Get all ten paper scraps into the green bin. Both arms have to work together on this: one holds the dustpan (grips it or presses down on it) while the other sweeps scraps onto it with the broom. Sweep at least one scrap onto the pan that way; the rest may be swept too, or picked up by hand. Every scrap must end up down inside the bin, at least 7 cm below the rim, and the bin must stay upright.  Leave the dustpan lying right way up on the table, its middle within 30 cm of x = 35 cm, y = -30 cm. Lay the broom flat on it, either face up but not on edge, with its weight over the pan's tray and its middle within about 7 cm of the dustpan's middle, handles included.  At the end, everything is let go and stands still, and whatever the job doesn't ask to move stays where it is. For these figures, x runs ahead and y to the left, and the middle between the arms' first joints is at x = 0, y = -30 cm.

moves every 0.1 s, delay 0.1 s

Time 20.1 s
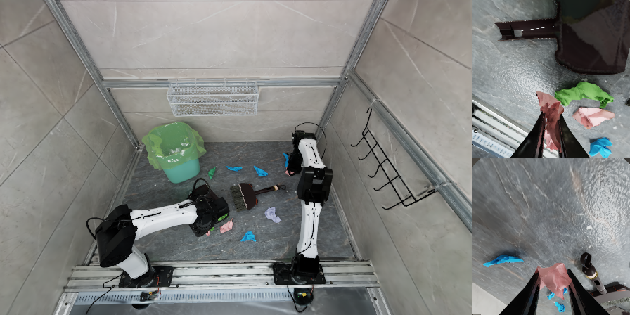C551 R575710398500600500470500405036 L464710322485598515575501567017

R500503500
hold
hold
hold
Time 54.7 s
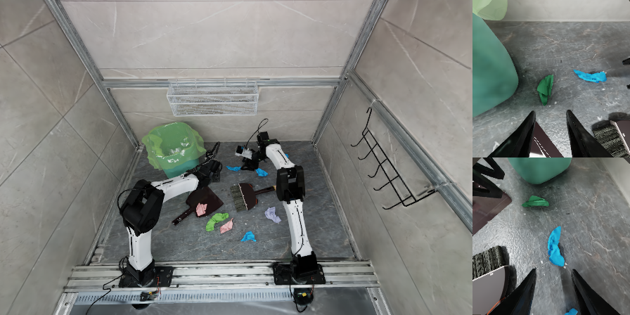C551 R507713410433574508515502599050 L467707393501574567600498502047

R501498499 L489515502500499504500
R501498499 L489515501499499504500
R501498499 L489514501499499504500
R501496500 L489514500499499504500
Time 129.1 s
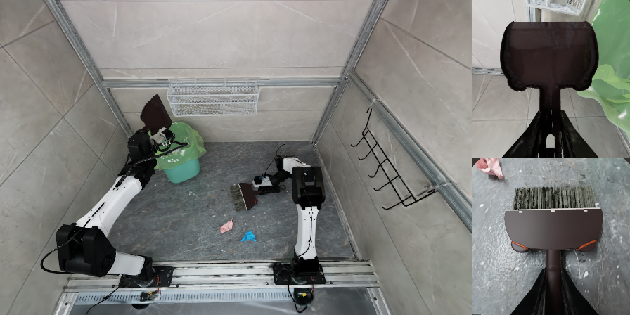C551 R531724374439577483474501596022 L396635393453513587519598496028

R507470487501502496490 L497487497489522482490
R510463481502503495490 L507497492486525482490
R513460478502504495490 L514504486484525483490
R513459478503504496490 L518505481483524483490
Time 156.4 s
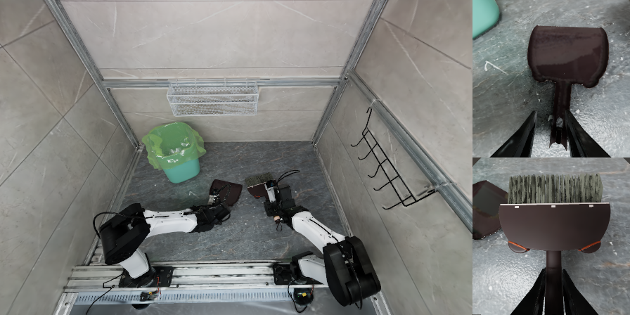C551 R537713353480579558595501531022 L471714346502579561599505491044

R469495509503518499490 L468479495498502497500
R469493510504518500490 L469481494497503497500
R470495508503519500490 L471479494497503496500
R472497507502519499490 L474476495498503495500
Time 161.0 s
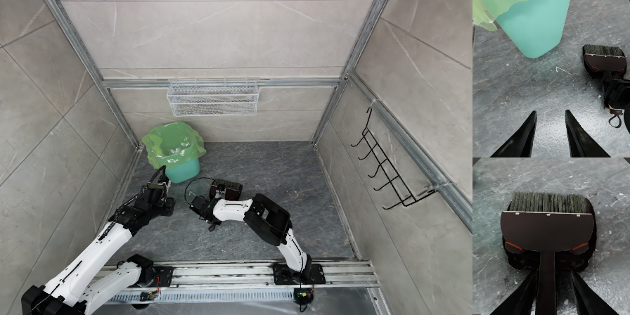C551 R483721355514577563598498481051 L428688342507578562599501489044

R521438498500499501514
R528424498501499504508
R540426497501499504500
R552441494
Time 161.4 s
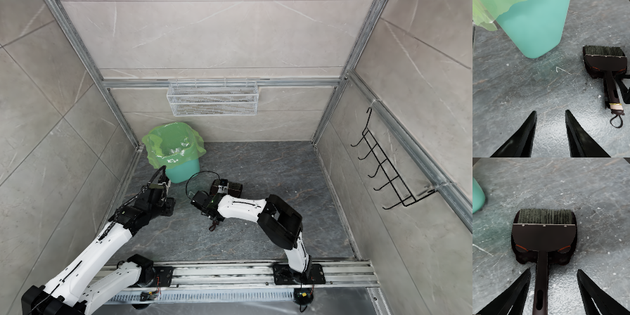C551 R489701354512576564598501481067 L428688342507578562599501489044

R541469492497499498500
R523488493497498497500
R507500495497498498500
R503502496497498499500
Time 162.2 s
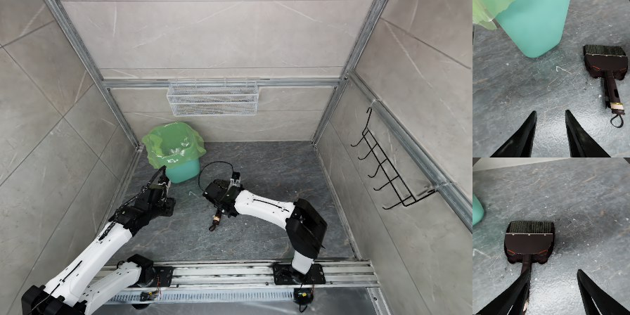C551 R500694353515577563598497481067 L428688342507579561599501489044

R499496501
R499496501
R499496501
R499497501
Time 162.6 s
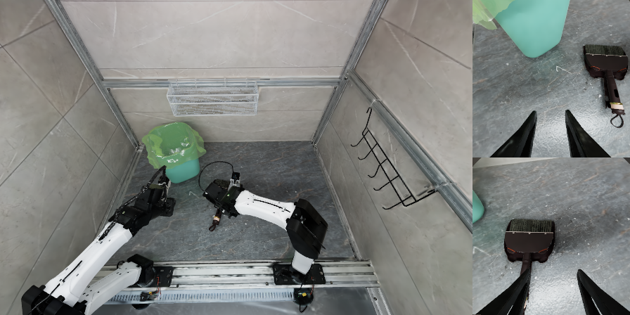C551 R499694352514577562598497482067 L428689342507579561599501489044

R499498501
hold
hold
hold
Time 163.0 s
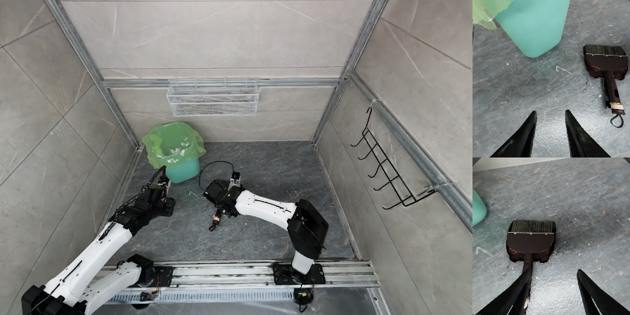C551 R499694352513577563598498482067 L428689342506579561599501489044

hold
hold
hold
hold
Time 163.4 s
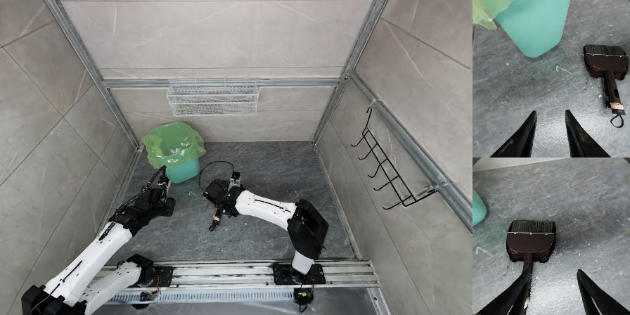C551 R499694352513577563598498482067 L427689342506579561599501489044

hold
hold
hold
hold
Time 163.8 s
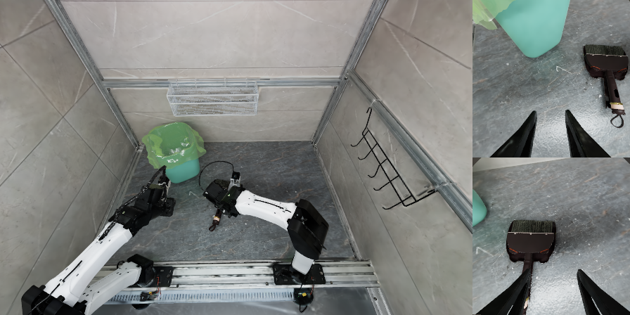C551 R499694352513577563598498482067 L427689342506579561599501489044

hold
hold
hold
hold
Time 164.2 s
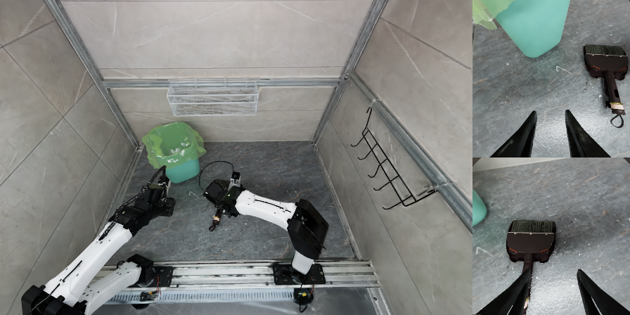C551 R499694352513577563598498482067 L427689342506579561599501489044

done
